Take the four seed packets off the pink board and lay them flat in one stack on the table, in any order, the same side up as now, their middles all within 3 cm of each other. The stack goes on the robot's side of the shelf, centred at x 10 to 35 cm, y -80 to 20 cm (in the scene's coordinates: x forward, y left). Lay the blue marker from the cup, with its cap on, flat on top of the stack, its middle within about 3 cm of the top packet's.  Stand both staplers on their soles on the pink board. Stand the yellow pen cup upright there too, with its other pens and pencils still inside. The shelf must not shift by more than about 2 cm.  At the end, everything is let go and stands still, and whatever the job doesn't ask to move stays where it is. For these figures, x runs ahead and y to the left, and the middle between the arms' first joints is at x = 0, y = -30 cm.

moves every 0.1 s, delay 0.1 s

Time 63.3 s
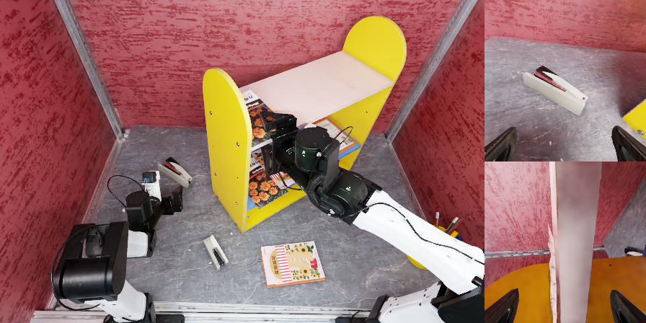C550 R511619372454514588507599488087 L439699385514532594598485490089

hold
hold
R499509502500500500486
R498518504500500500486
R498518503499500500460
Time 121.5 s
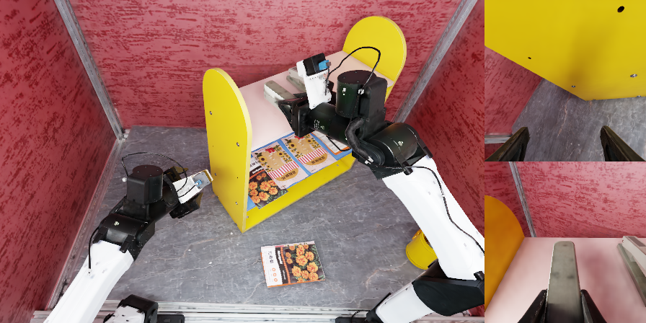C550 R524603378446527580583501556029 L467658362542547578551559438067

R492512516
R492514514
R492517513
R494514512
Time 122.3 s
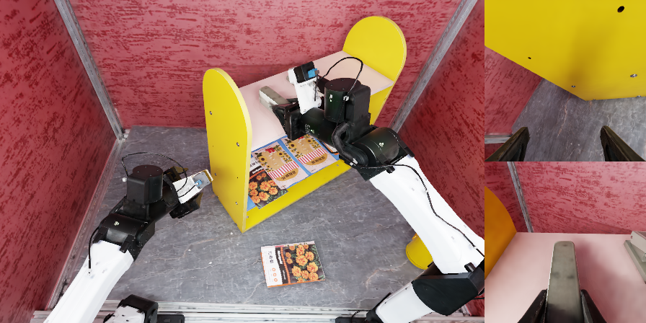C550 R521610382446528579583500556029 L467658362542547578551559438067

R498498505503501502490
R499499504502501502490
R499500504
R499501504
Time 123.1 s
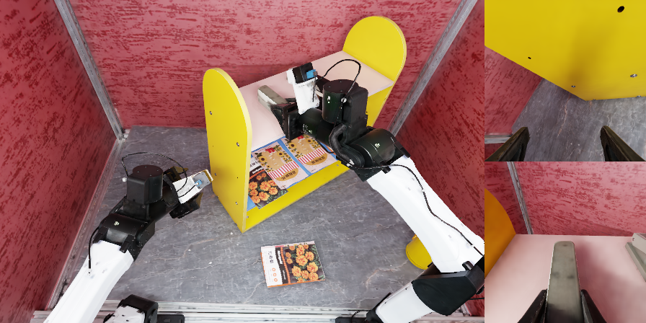C550 R521610383446525580583500556029 L467658362542547578551559438067

hold
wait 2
R500503500
R500504500
R501504500
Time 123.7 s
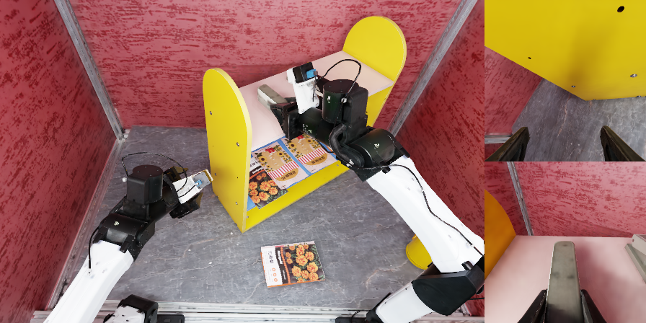C550 R521610384446526580583500556029 L467658362542547578551559438067

R501502499
R501499499501500501527
R502497498501500501527
R502497498501500501524
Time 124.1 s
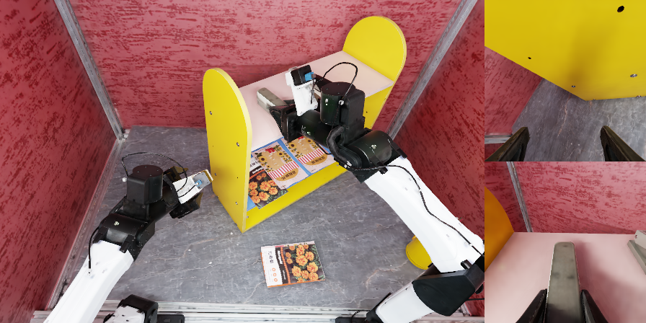C550 R520611384445525580583500556054 L467658362542547578551559438067

R501501498
R501505499
R500508500497500498500
R508504488497500498500
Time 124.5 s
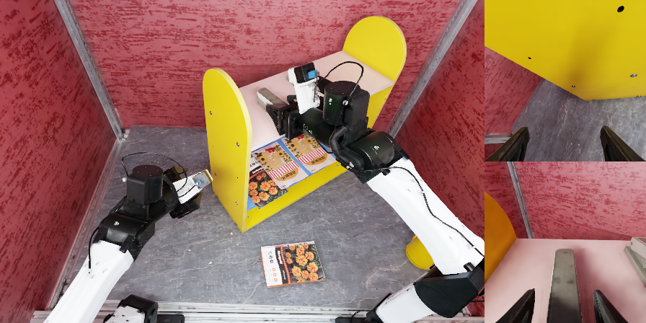C550 R521609383445522581583500556055 L467658362542547578551559438067

R516499476497500498500
R520496470497500498500
R524490465498500499515
R525492465498501499515
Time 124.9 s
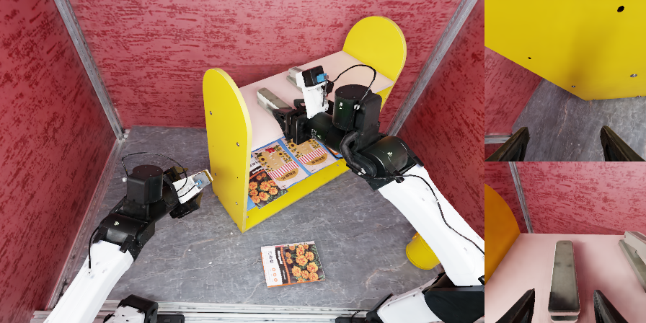C550 R526605376445522581583500556062 L467658362542547578551559438067

R521502471496501497507
R525512476494503497514
R531519481493505497514
R530524484492505497508
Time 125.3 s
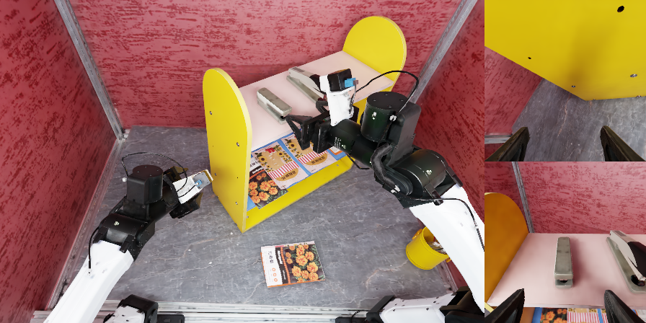C550 R534603366446522581583501555083 L467658362542547578551559438067

R534525488492507497505
R535526490493507498505
R537531491492507498500
R526525493493505498500
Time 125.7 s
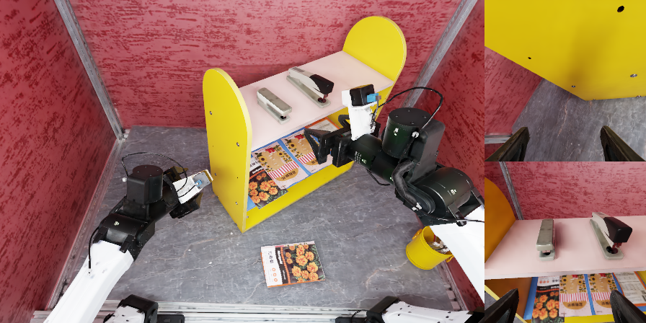C550 R547609362454526585588502547087 L467658362542547578551559438067

R524523492493504499500
R526524492492504499500
R533530490491506499500
R524524491492504499500
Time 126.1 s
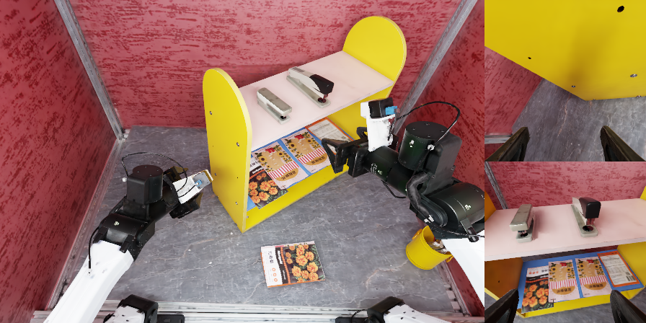C550 R558614360462529588592504539087 L467658362542547578551559438067

R522524490493503500500
R525526491492503500500
R533531491491505500500
R522524491493502500500
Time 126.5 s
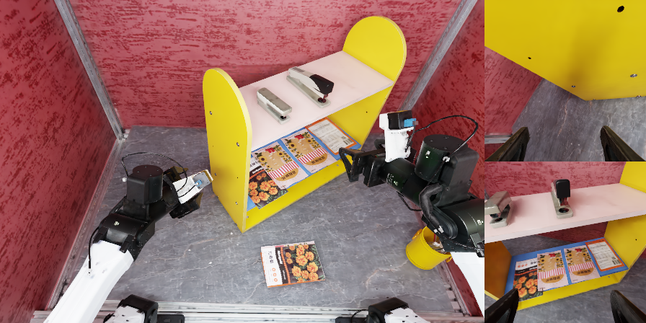C550 R569620357470533589595506530087 L467658362542547578551559438067

R519523490493501500500
R521525490492500499500
R530529490491502499500
R520525491492500499500
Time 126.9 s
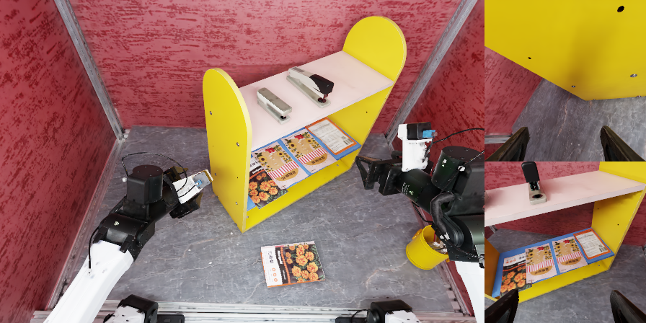C550 R579625355477536590597509522087 L467658362542547578551559438067

R517525490493499499500
R518526489493499500500
R529529488492502500500
R519524490493499500500
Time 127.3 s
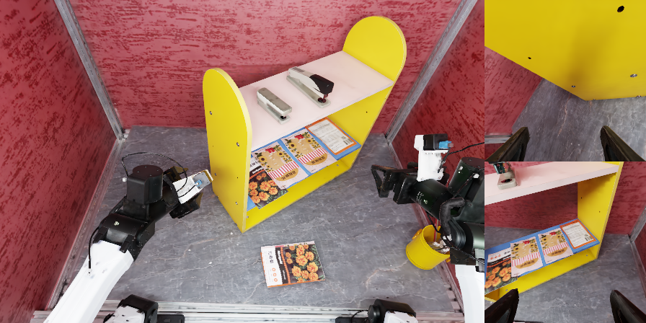C550 R590631352484539591599509513087 L467658362542547578551559438067

R515523490493498500500
R516525490493498501500
R526528488492501501500
R517523490493499501500
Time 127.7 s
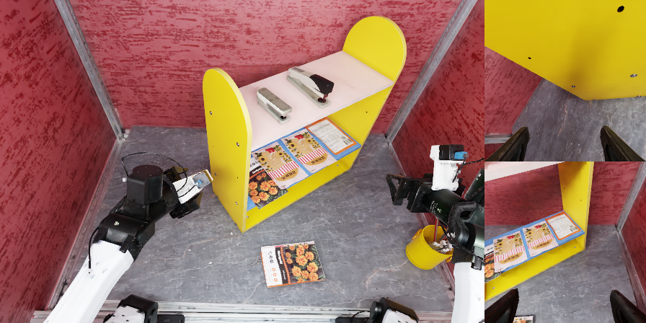C550 R600636348492543590599510505088 L467658362542547578551559438067

R514522488494498501500
R515522486494499501500
R524527482493503501500
R524526479493504501500
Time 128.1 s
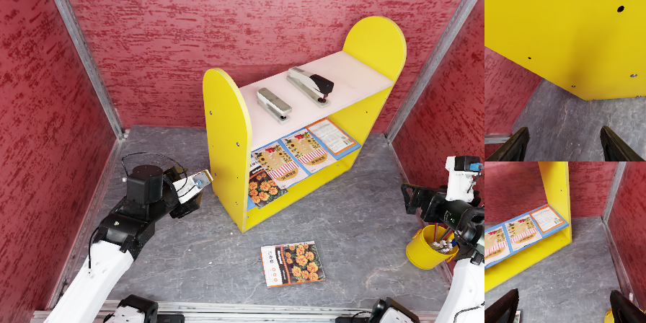C550 R610641344500547589600508496088 L467658362542547578551559438067

R522526477494505501500
R521524476495505501500
R519524474496506501500
R518522472496507500500
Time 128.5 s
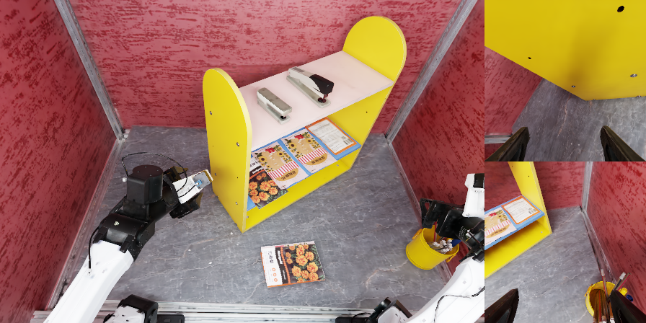C550 R621648336514551585598506481088 L467658362542547578551559438067

R515520473497506500500
R512523474498505500500
R511527476500504500500
R508528480500502501500
